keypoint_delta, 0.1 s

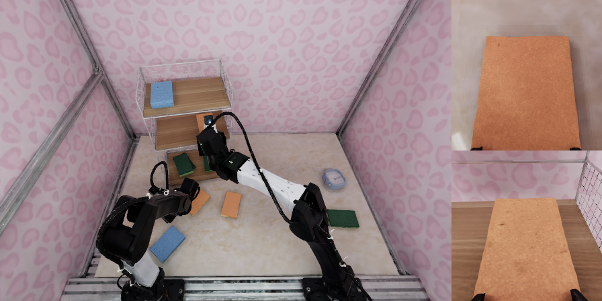R -69 610 591, -21 29 93, 98 0 22, 54. L -262 868 409, -58 75 32, 51 3 86, 54. Camera 894, -1 77 64, 100 1 0

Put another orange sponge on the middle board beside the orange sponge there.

R499517516547502511469501491 L500484503472489473514494543
